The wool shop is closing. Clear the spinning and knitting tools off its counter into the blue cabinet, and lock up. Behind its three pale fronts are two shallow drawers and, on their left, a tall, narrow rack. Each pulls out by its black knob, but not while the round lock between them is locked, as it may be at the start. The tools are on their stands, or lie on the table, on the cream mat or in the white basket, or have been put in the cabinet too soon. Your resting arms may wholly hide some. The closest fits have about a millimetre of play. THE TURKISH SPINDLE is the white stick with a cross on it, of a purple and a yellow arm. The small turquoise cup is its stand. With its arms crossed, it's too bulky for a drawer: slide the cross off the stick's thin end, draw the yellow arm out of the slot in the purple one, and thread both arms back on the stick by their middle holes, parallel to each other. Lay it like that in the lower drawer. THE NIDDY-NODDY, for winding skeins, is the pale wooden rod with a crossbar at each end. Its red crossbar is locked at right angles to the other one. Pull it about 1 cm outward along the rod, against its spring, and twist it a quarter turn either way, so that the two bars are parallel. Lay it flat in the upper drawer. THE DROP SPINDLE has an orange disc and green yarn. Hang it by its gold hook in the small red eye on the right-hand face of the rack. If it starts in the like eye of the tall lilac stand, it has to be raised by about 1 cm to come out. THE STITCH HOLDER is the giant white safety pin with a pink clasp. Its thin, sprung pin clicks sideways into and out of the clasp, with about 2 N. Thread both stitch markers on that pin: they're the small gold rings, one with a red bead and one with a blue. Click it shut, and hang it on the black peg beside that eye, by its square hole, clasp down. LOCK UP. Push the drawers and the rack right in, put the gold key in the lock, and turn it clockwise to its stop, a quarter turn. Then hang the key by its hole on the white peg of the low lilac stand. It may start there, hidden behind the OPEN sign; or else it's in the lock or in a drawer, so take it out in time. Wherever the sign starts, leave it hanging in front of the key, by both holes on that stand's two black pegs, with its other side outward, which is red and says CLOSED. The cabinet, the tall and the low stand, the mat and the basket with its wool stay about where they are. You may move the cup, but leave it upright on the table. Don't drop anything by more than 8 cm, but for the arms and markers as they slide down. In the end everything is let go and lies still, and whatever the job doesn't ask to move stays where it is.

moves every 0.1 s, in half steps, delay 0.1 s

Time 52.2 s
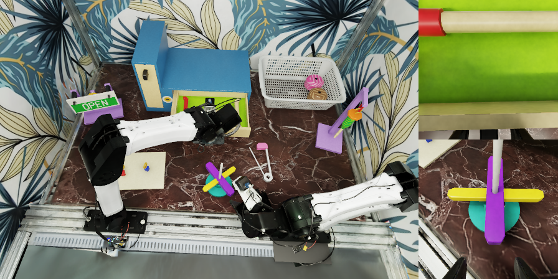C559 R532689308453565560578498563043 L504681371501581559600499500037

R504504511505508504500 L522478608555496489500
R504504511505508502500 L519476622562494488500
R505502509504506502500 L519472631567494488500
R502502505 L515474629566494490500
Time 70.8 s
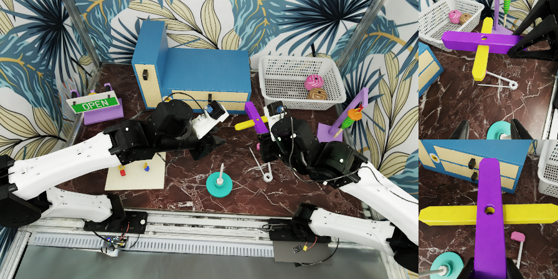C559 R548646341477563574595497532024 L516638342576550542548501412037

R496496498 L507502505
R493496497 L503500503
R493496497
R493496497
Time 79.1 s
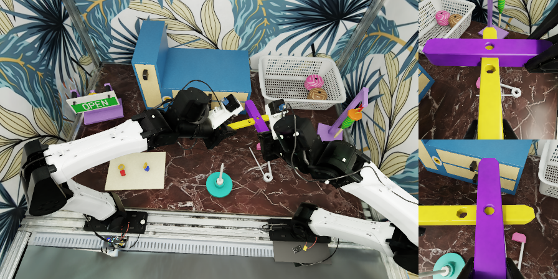C559 R547645340475563574594499533024 L526644352579551533539499408017

L487502494
L487502494
L489502495
L495504498
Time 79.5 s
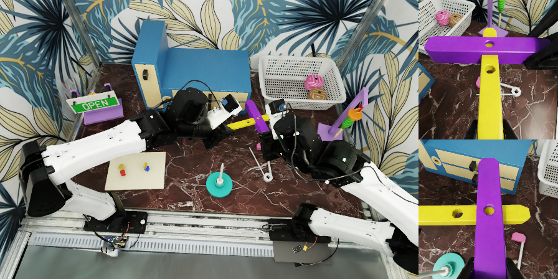C559 R547645340475563574594499533024 L525644351579551533539499408017

L498506499
L500506500
L500506500
R496498498 L500506500
L500506500
L500504500
L500504500
L500504500
L500504500
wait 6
L501500503501500498490
L503498503502500495490
L501502503503502493490
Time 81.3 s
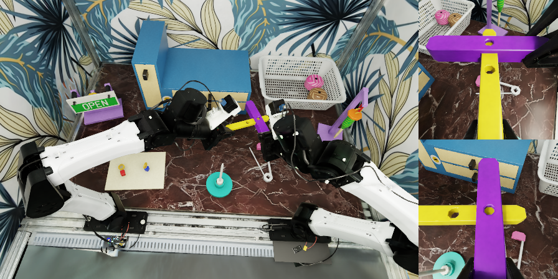C559 R547645340475564573594499533024 L525645351580551533538499408017

L500502504503502493490
R497494503 L496502505503502493490
R496492505 L492500503503500493490
R494492504 L487500501503500493490
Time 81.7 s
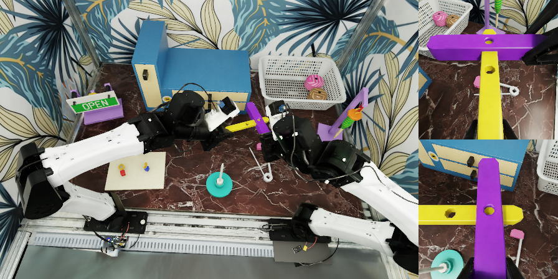C559 R548646340476565573594498533024 L524646350582548532537498407017

R494492504 L480500500
R494492504 L478498499
R495494502 L477500497
R497496501 L476500496
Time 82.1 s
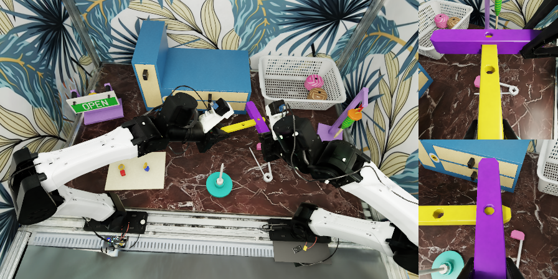C559 R547645340475564573594499533024 L521645350583546532537498407017

L475504493
L471506492
L467508490
L462510481497504503490
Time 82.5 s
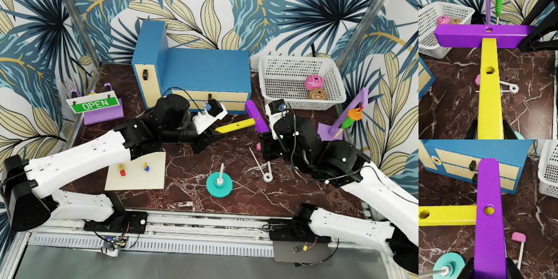C559 R547645340475563574594499533024 L516644348583544533538498407017

L458512475494508504490
L456516465492516503490
L455522458492522503490
R497496503 L452552455489532510490
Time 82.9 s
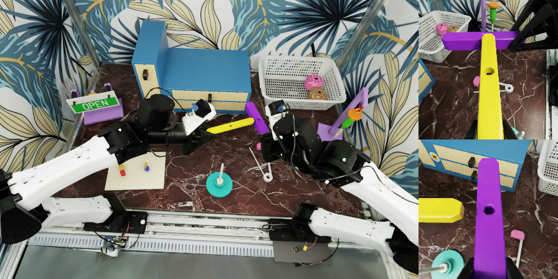C559 R548646340476565572594497533024 L510638344588537529532498405017

R494492504 L453580453483540519490
R486496498504494506490 L453592453481546522490
R477498492504486506490 L453594447481552522490
R464508478502474505490 L451592441480554522490
